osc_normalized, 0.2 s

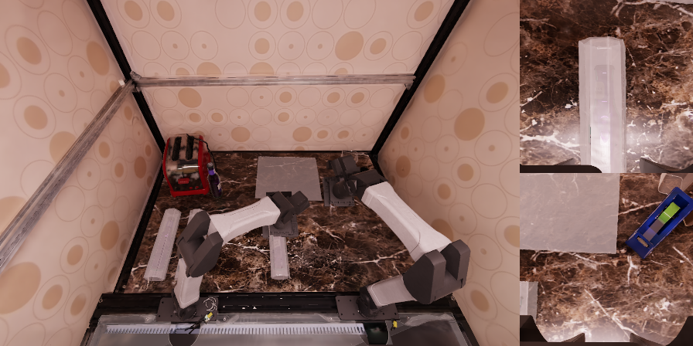R 304 -215 170, 47 0 -89, -1 -100 -1, 50. L 217 -15 85, 28 -3 -96, 1 -100 3, 74. Camera -125 62 876, 64 -1 -77, -1 -100 0

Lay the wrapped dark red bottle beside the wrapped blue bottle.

[0.000, 0.000, 0.000, 0.001, -0.002, 0.007, -0.36, -0.001, 0.000, -0.034, 0.006, -0.003, 0.000, -0.99]
